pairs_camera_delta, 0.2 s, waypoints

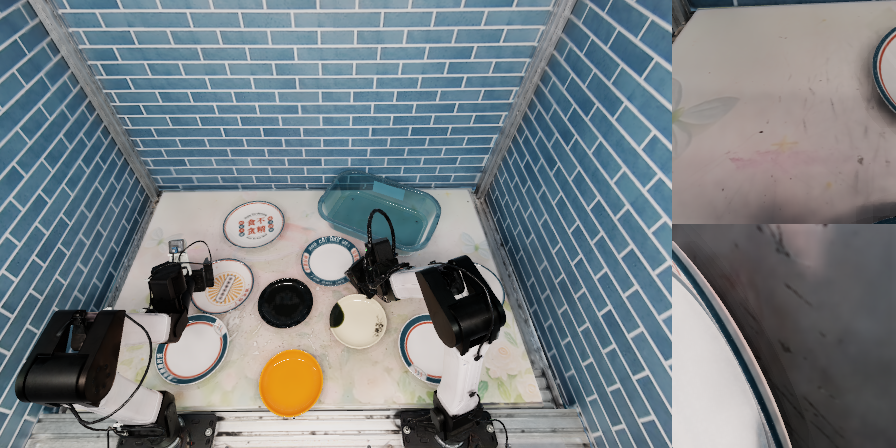R 44 152 1004, -48 10 87, 52 83 19, 22. L -402 108 937, -22 -45 86, 97 -6 22, 93. Camera 893, 0 -63 -77

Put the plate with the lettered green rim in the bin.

R: position x=+1 y=+3 z=+0 rotation rx=-0.5 ry=+0.2 rz=-0.4 grip=-1 | L: position x=+0 y=+0 z=+0
